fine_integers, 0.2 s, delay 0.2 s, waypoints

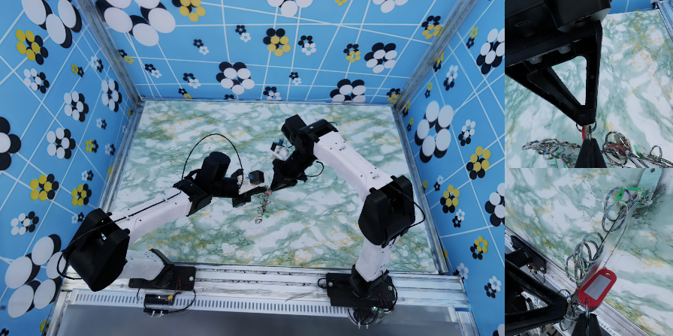R 254 -33 161, -27 50 -82, 20 -81 -56, 3. L 243 5 160, 19 -86 -47, -98 -13 -15, 1. Camera -115 12 918, 50 3 -87, 5 -100 -1
25371,-3311,16137,-25329,-3723,2781,258,24327,530,16019,16527,-15819,11471,113

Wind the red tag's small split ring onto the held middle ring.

24861,-3586,16242,-25542,-3711,2427,0,24703,496,16351,15838,-16733,12121,0
